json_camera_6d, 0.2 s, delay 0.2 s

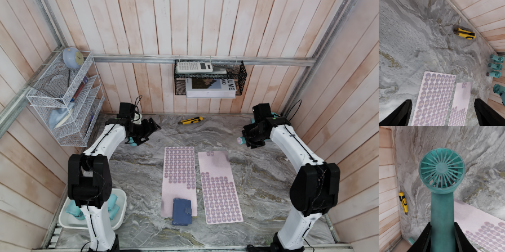R 262 64 920, -15 28 95, 28 93 -23, 31. L -175 35 944, 48 15 87, 74 -60 -31, 80. Camera 896, 3 -64 -76
{"right": {"position": [0.262, 0.064, 0.920], "rotation": [0.947, -0.234, 0.221, 0.284, 0.932, -0.228], "gripper": 0.031}, "left": {"position": [-0.175, 0.035, 0.944], "rotation": [-0.470, -0.790, 0.393, 0.741, -0.595, -0.311], "gripper": 0.080}}

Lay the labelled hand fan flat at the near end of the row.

{"right": {"position": [0.342, 0.069, 0.950], "rotation": [0.938, -0.303, -0.166, 0.200, 0.869, -0.453], "gripper": 0.000}, "left": {"position": [-0.243, 0.049, 0.971], "rotation": [-0.304, -0.867, 0.395, 0.921, -0.373, -0.110], "gripper": 0.080}}
